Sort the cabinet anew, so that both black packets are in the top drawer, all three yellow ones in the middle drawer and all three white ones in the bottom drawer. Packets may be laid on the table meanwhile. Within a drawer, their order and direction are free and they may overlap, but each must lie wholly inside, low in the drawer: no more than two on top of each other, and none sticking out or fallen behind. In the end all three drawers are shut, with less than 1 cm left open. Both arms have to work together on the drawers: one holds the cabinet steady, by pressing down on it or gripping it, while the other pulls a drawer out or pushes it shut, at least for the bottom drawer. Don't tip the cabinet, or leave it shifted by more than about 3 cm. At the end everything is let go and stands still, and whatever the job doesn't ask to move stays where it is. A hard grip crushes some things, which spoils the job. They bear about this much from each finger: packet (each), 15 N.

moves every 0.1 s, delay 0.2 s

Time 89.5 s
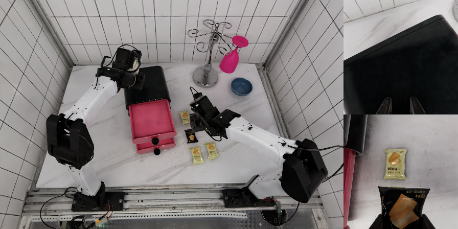C559 R526686356482584552596504526039 L463670395518577561596499473023

R451455485497505494500 L499523494493500502500
R440476486498505495500 L499523494493501502500
R434490488500506495500 L500523494493501502500
R433497491501506496500 L499523494493501502500
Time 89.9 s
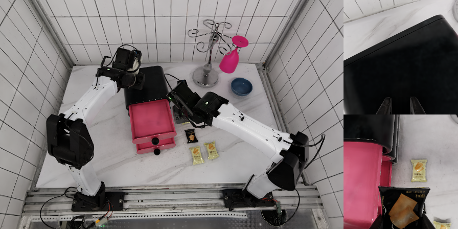C559 R504666352483585549596504527039 L463670395518577561596499473023

R431497493503506498500 L499523494493500503500
R447510494504506499500 L499523494493500503500
R464524494504506499500 L499523494493500503500
R485533494502505498500 L499523494493501502500
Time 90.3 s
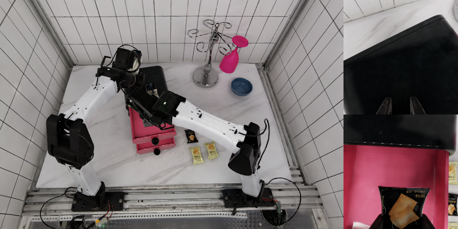C559 R478669348485586549597502526039 L463670395518577561596499473023

R490533498502504500500 L500523494493501502500
R493525500502503501500 L500523494493501502500
R492516500502502502500 L499523494493501502500
R491504501503502504500 L499523494493500503500
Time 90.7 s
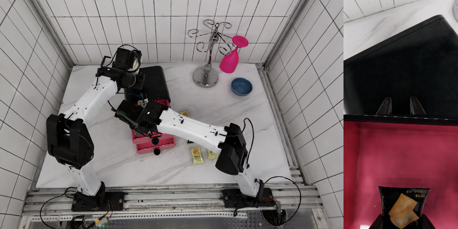C559 R477682345491588547597497523039 L463670395518577561596499473023

R492500500503501503500 L499523494493500503500
R494498500503501502500 L499523494493500503500
R494497499502501502500 L499523494493501502500
R495497499 L500523494493501502500
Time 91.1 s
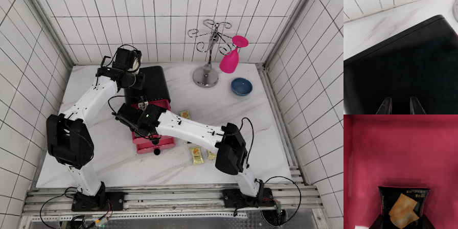C559 R476684346490587547598499522039 L463670395518577561596499473023

R495497499 L500523494493501502500
R496497499 L499523494493501502500
R496497500 L499523494493500503500
R498497501 L499523494493500503500
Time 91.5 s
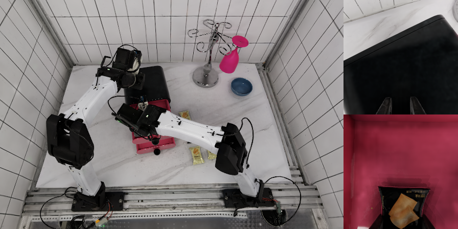C559 R475684346490587548598500521039 L463670395518577561596499473023

R499497502 L499523494493500503500
R499497502 L499523494493501502500
R499497502 L500523494493501502500
R500498501 L500523494493501502500
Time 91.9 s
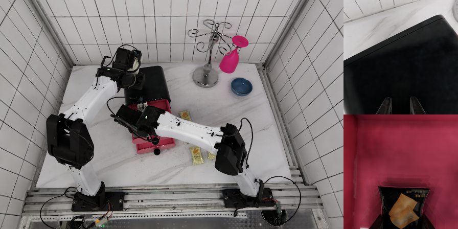C559 R475683345490587549598500521039 L463670395518577561596499473023

L499523494493501502500
L499523494493500503500
L499523494493500503500
R500499500500500500507 L499523494493500503500
R500499500500500500507 L500523494493501502500
R500499500500500500505 L500523494493501502500
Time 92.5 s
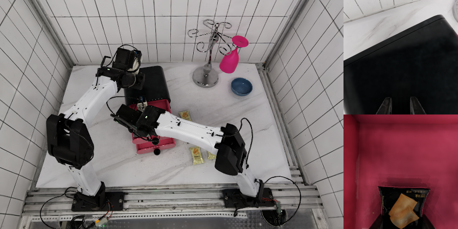C559 R475683346489587549598500521040 L463670395518577561596499473023

L500523494493501502500
R501482500 L499523494493501502500
R501464500501500501500 L499523494493500503500
R520454501500500500500 L499523494493500503500
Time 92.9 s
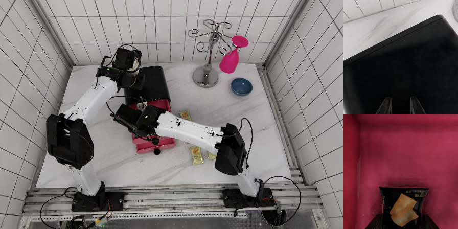C559 R474682346489586549598501521045 L463670395518577561596499473023

R544456500499499497500 L499523494493500503500
R573474500498499494500 L500523494493501502500
R589480503498499496500 L500523494493501502500
R594487505 L500523494493501502500
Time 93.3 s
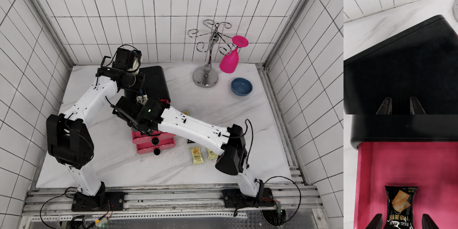C559 R478671346488586550598502521045 L463670395518577561596499473023

R584490506501498503500 L499523494493501502500
R566515504501496504500 L499523494493500503500
R552538502501494504500 L499523494493500503500
R529559500500494504500 L499523494493500502500
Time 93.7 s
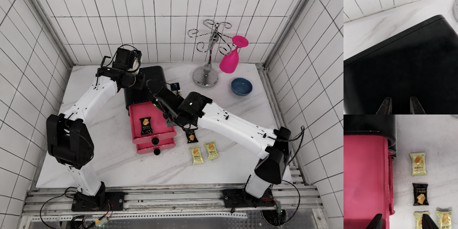C559 R513669350494586550599497517045 L463670395518577561596499473023

R512568501501494505500 L500523494493501502500
R499562503502495507500 L500523494493501502500
R496554504504496508500 L499523494493501502500
R494541507505497509500 L499523494493500503500
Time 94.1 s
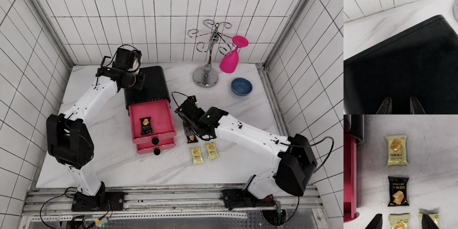C559 R525690348497588547598494519045 L463670395518577561596499473023

R495537507504497508500 L499523494493500503500
R495528506502498506500 L499523494493500502500
R496520505502498506500 L500523494493501502500
R496510503501498505500 L500523494493501502500
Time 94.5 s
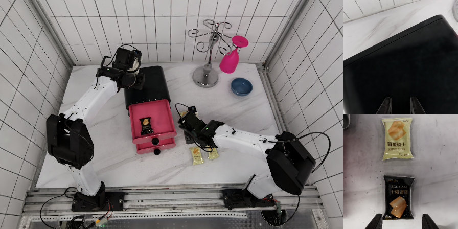C559 R525706348493587549598496521045 L463670395518577561596499473023

R498506501500498504500 L499523494493501502500
R499504500500499503500 L499523494493500503500
R500505498 L499523494493500503500
R502506497 L499523494493500503500
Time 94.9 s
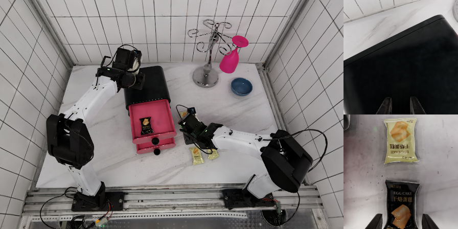C559 R524707350490585551598499522045 L463670395518577561596499473023

R503507496 L500523494493501502500
R503506496 L500523494493501502500
R501502498 L500523494493501502500
L499523494493501502500
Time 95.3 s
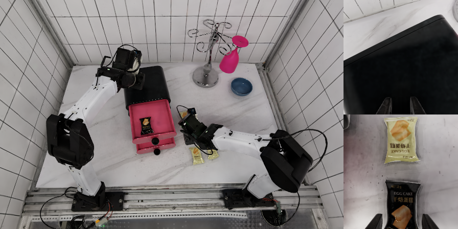C559 R524709349489586550598500522045 L463670395518577561596499473023

L499523494493500503500
L499523494493500503500
L499523494493500502500
L499523494493501502500
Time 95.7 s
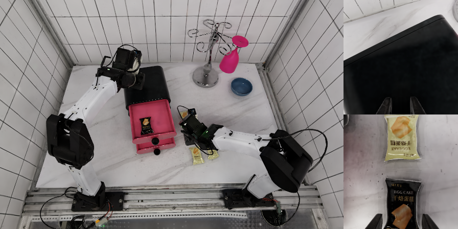C559 R524709349488586550597501522045 L463670395518577561596499473023

R500502501500500500506 L500523494493501502500
R500504502500500500506 L499523494493501502500
R500506502 L499523494493500503500
R500509502500501500500 L499523494493500503500
R499511501 L499523494493500503500
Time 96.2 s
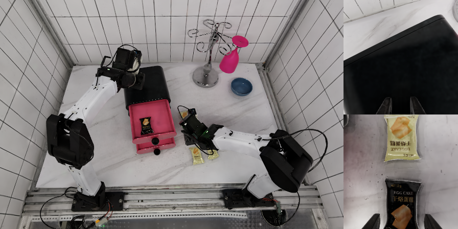C559 R524709349488586550597501522050 L463670395518577561596499473023

R499512501 L500523494493501502500
R499512502 L500523494493501502500
R499512502499502499500 L500523494493501502500
R500511502 L499523494493501502500
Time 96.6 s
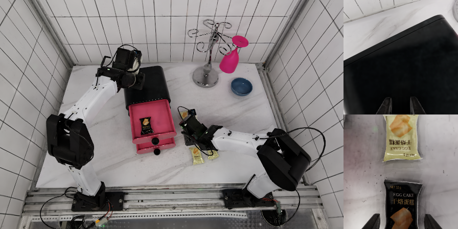C559 R524711349488586550598501522050 L463670395518577561596499473023

R500511501 L499523494493500503500
R500511501 L499523494493500503500
R501511501 L499523494493501503500
R501512501 L499523494493501502500
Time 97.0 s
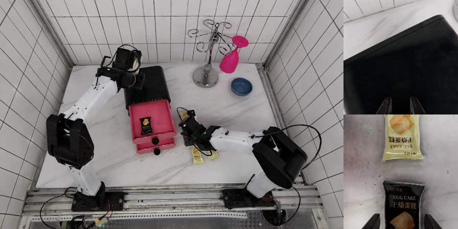C559 R524714350488586550598501522050 L463670395518577561596499473023

R501512501 L500523494493501502500
R500512501 L499523494493501502500
R501509500 L499523494493500503500
R501506501 L499523494493500503500
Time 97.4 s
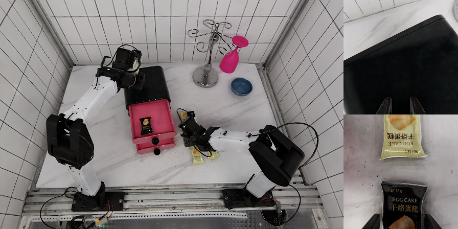C559 R524716350488586550598500522050 L463670395518577561596499473023

R500504501 L499523494493500503500
R500504501 L499523494493501502500
R501504500 L500523494493501502500
R501504500 L500523494493501502500
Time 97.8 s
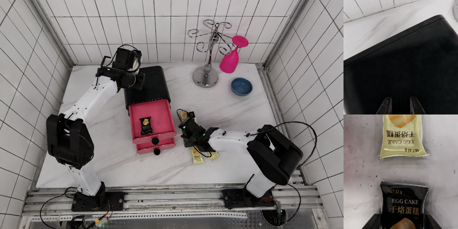C559 R524717350488586550598501522050 L463670395518577561596499473023

R501504500 L499523494493501502500
R501502500 L499523494493500503500
L499523494493500503500
L499523494493500502500
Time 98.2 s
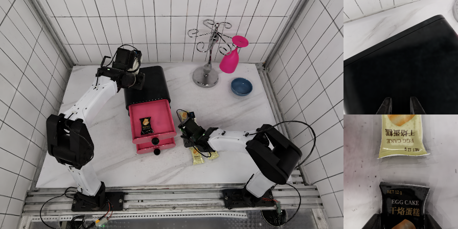C559 R524718350488586550598501521050 L463670395518577561596499473023

R501501500500500499495 L500523494493501502500
R501501500500500499495 L500523494493501502500
R501501499500500499495 L499523494493501502500
R501501499500500499495 L499523494493500503500
